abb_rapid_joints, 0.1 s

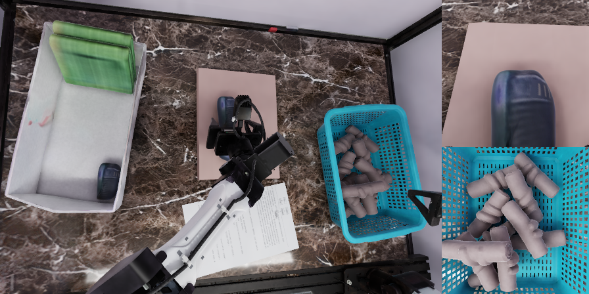R joints 9 69 77 -73 0 0, 260 -370 240, 41 5 -91, 11 -99 0, 96. L joints -51 134 103 -23 -38 -38, 441 33 62, 76 5 -65, 4 -100 -3, 87. Camera 289 202 702, 13 -22 -97, -2 -98 22
T_ROB_R: MoveAbsJ [9.4,68.5,76.8,-73.3,0.1,0.1], vmax, fine, tool0;
T_ROB_R: g_MoveTo 96.2;
T_ROB_L: MoveAbsJ [-50.9,133.6,103.1,-22.8,-38.4,-38.4], vmax, fine, tool0;
T_ROB_L: g_MoveTo 86.8;

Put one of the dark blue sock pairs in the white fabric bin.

T_ROB_L: MoveAbsJ [-49.5,136.4,105.1,-19.5,-35.9,-36.3], vmax, fine, tool0;
T_ROB_L: g_MoveTo 86.2;
